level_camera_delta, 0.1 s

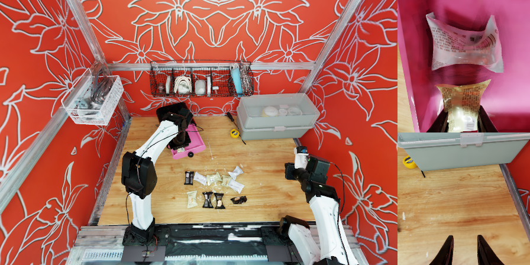R 429 714 387, 7 64 76, 100 0 -9, 31. L -102 717 499, -6 98 19, 93 -1 36, 30. Camera 874, 0 77 64, 100 1 0

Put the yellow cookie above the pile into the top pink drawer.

R500500500500500500499 L500500500500500500529
